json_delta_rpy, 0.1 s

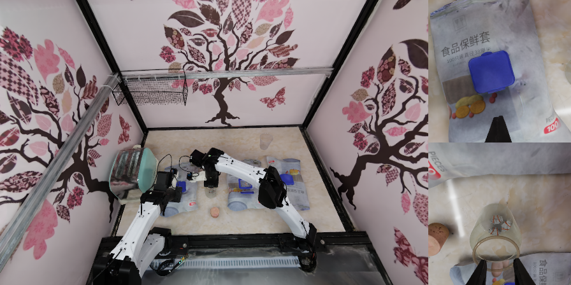R 259 94 106, 4 5 -100, 100 -5 4, 29. L 222 272 102, 49 -7 -87, -15 -99 0, 0. Camera -139 61 914, 64 1 -77, -2 -100 -3

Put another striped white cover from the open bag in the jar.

{"right": {"grip": 0.30}}
